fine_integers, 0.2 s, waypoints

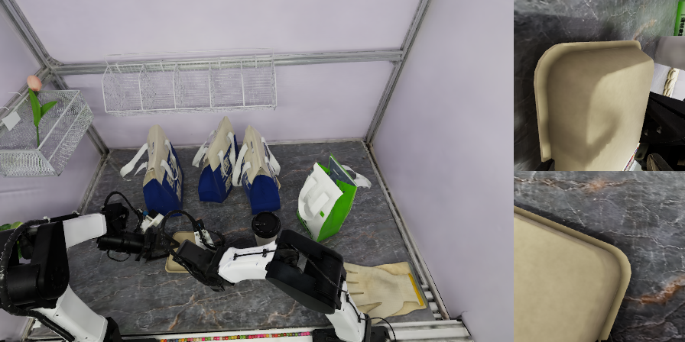R 264 86 21, 63 22 -75, 34 -94 1, 0. L 261 195 53, 3 -82 -57, 3 -57 82, 62. Camera -88 -67 824, 64 -1 -77, -4 -100 -2
26436,8633,2083,-27966,-4975,-10610,0,26088,19528,5283,21760,501,169,6187

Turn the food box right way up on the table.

26540,8385,2099,-28059,-5040,-10644,0,26282,18939,6619,21134,505,138,6164
